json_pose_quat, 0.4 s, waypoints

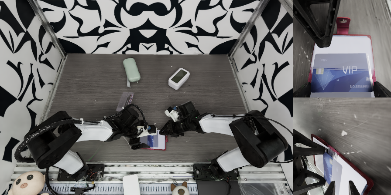R 181 -72 29, -6 75 -66, 8 -66 -75, 18. L 157 5 24, -3 -70 -71, -100 3 1, 84. Camera -93 18 839, 51 -1 -86, 0 -100 1
{"right": {"position": [0.181, -0.072, 0.029], "rotation": [0.411, -0.910, -0.050, 0.010], "gripper": 0.018}, "left": {"position": [0.157, 0.005, 0.024], "rotation": [0.275, 0.648, -0.661, 0.259], "gripper": 0.084}}

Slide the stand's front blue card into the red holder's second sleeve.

{"right": {"position": [0.171, -0.085, 0.009], "rotation": [0.371, -0.928, -0.023, 0.039]}, "left": {"position": [0.159, -0.011, 0.024], "rotation": [0.280, 0.636, -0.672, 0.255], "gripper": 0.080}}
